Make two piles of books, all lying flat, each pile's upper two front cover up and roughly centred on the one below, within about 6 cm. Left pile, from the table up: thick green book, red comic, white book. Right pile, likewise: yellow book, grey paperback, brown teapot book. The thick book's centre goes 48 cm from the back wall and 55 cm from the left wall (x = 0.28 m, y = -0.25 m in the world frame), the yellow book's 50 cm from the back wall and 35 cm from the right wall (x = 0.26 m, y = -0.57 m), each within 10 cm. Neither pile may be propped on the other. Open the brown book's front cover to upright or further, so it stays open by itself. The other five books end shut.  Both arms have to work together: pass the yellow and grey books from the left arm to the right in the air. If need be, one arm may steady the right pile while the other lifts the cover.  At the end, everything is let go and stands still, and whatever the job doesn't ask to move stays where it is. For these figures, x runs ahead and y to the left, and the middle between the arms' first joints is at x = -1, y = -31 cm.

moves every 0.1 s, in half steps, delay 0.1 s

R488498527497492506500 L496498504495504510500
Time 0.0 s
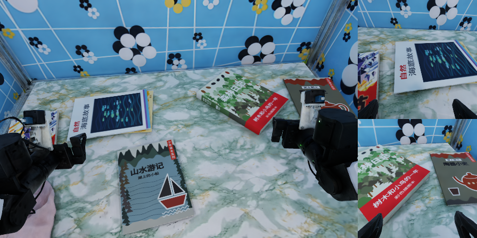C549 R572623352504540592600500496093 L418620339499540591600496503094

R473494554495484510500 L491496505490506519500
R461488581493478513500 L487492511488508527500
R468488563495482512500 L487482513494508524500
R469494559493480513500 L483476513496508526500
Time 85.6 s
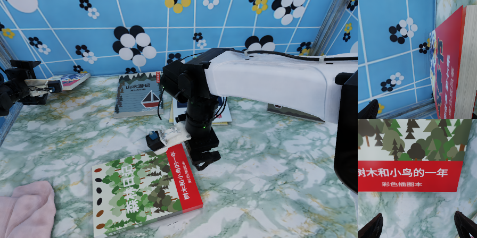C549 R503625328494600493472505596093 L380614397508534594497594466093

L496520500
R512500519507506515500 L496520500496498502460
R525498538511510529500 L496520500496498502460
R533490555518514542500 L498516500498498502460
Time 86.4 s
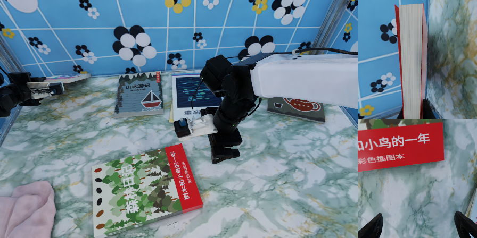C549 R515627336473596501485494599093 L380619395508540591502591460017

R501470576531506559500 L497470514517502514486
R498466572531504553500 L509448495519502514487
R494462568530504549500 L516430473519502514487
R491460559528502545500 L526412452517502514490
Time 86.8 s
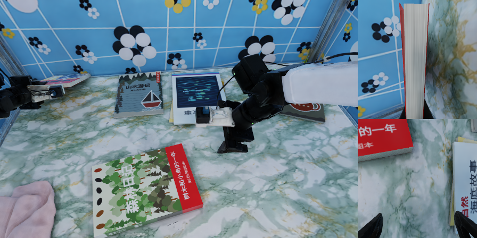C549 R520628344453587513497483599093 L380622393508542590503590457014

R486460545525500534500 L521400462517502512490
R490462543523500534500 L526398454517506510490
R494462544523502536500 L529398450519506510490
R504464549523506538500 L538396435517508508490
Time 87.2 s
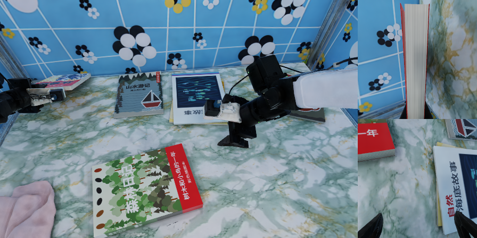C549 R522627350441578521502476597093 L385618386508543590502590456014

R502466542519504532500 L528394458521508510490
R498466542521504532500 L538398461525512508490
R498468544521502534500 L548412454525516508490
R506476547519506536500 L564426437522520506490
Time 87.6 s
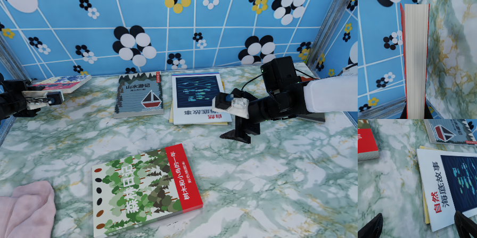C549 R525625355433568529510470595093 L389613377509544590501590456014

R502478540515504529500 L552426456524518506490
R490504539514502525500 L554418463528520506490
R478526540512500523500 L554416459530520507490
R476544544510500523500 L563420443530522507490
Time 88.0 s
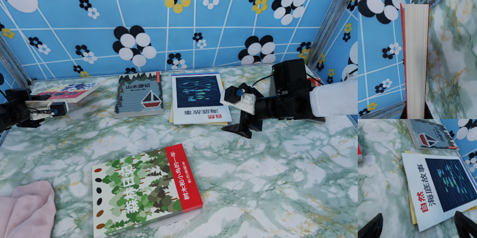C549 R527624361427558536518466592093 L397613368515545588500589455014

R479532534508500519500 L552422460528520506490
R484506525511500515500 L556422461530520507490
R486484517511498511500 L556426457530520507490
R489482513509498509500 L566432440528522504490
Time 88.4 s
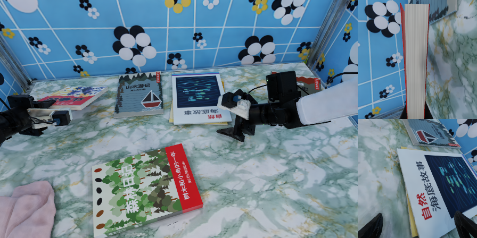C549 R525631364424553537522466592093 L405611360521543588498590457014

R491488509505498507500 L552434458526520504490
R491492507505498507500 L554434459528520504490
R491492507506498505500 L556436455528520504490
R491492507506498505500 L566442438526522504490
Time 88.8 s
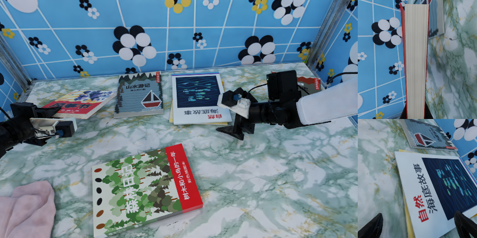C549 R525630365424552538522465591093 L413610352527541587496591458014

R491494505504498504500 L554442455524520504490
R491494505504498504500 L554442457526520502490
R491494505504498504500 L557450451524520502490
R491494505504498504500 L566458436522522502490
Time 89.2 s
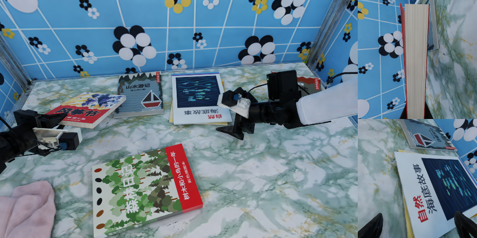C549 R525630365423552538522465591093 L421607344533538586494592461014

R491494505504498504500 L555456451520520502490
R491494505504498504500 L554454453520520500490
R496496504 L555460447520518500490
R498500504 L566470432516520499490
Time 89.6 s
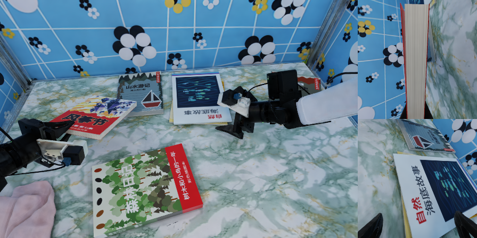C549 R524629365423550539522464591093 L429605336539536585491593465014

L553472446514518499490
R496504502 L549470450514516497490
R498504502 L549474446512516497490
R498504500 L562480431512518497490
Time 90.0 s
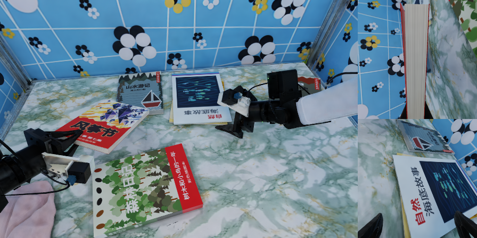C549 R524628366422550539522464590093 L438604328546533582489594468014

R498504500 L549480448510514497490
R498504500 L545482450510510497490
R498504502 L543484448508510497490
R500504502 L552486436508510497490
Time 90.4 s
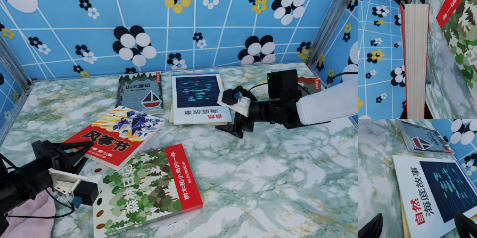C549 R524628366422549539522464590093 L447603319553531578487595471014

R498504500 L538486451509510495490
R498504500 L536490455507508495490
R498504500 L538494453506506497490
R500504502 L545492446506508497490
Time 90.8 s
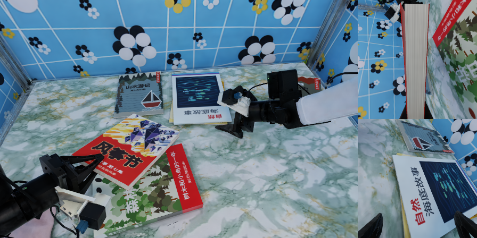C549 R524628366422549539522464590093 L455602310560530574485595473014

R500504502 L538486453509506495490
R498504500 L512498479500498500490
R498504500 L494512499493492505490
R498506500 L489520507489492509490
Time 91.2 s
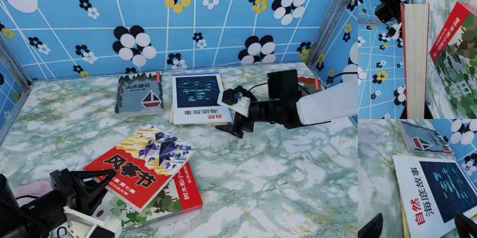C549 R524628366422549539522464590093 L462603302564531570483595473014

R498506500 L491514507489494509490
R498504500 L497500510493498507490
R498506500 L501484512499500506490
R500506500 L503478512506500505490
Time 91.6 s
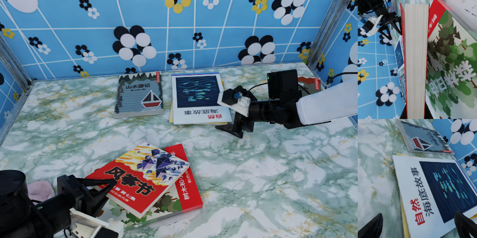C549 R524628366422549539522464590093 L461611302560545566478589459014

R500506500 L501486508508500503490
R498506500 L499494506508500501490
R498506500 L499494506508500499490
R498506500 L499500506508500499490
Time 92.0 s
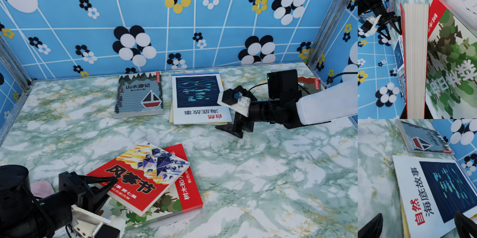C549 R524628366422549539522464590093 L461611303559546566476588459014

R498506500 L497504506506500499490
R498506500 L498504504506500499490
R500504500 L498504502506500499490
L498504500506500499490
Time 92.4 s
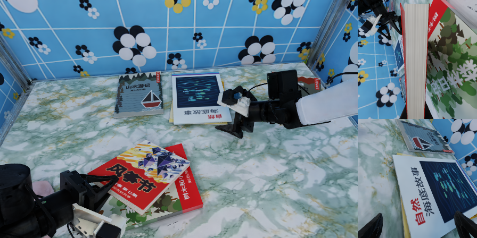C549 R524628366422549539522464590093 L461611303559546566476588460014

hold
L496502500
hold
hold
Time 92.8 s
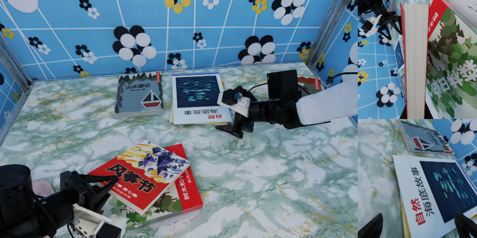C549 R524629366422549539522464591093 L461611303559546566476589460014

hold
hold
hold
hold
hold
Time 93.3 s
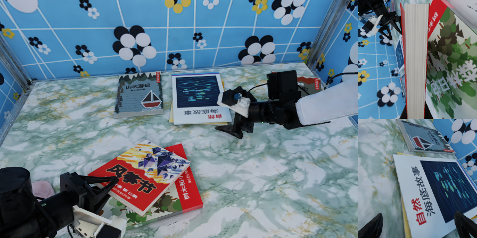C549 R524629365422550539522464591093 L461611303559545567477589461014

hold
hold
L502504502497502506540
L502510504495502510540
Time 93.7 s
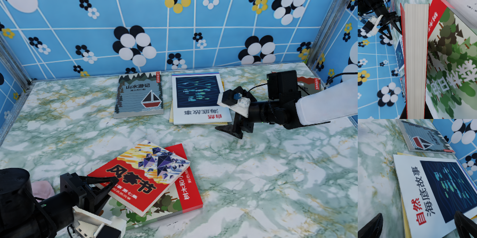C549 R524629366422550539522464591093 L461611303559544567477589462019

L504516502491502513540
L502514502489500515540
L504512504488500517535
L502516502486500519516
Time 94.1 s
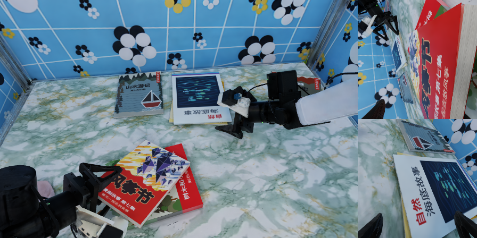C549 R524629366422550539522464591093 L461613303558548565472587460084

L502524502484500521500
L504526502484500521500
L502534500484500521500
L500540498484500521500
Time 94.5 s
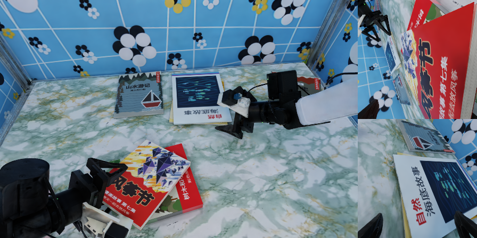C549 R524629366422550539522464591093 L462616304555556562465583456093

L498546496486500521500
L499548494486500521500
L491534487486500519500
L486520481486500517500
